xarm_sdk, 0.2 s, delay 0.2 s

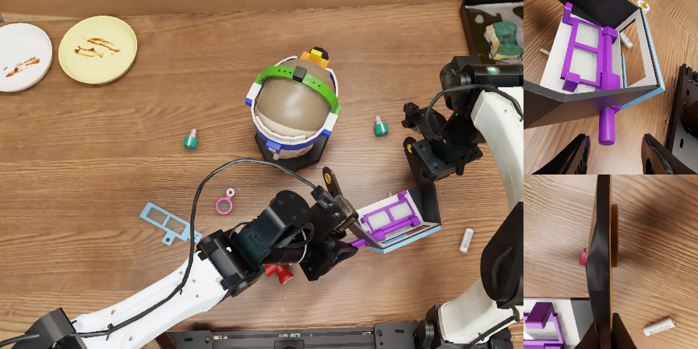R 287 -256 120, -18 9 -98, 35 -93 -15, 5. L 166 -90 146, 10 -83 -55, -83 -37 41, 34. Camera 36 34 888, 33 1 -94, -3 -100 -3
right.set_servo_cartesian([287.4, -255.6, 119.8, -171.3, 7.5, 21.8])
right.set_gripper_position(46)
left.set_servo_cartesian([165.6, -89.7, 146.4, 143.4, -46.6, -37.6])
left.set_gripper_position(304)

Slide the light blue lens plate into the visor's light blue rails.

right.set_servo_cartesian([287.5, -255.6, 119.8, -171.3, 7.5, 21.8])
right.set_gripper_position(0)
left.set_servo_cartesian([162.5, -77.3, 144.8, 143.9, -46.2, -38.3])
left.set_gripper_position(311)
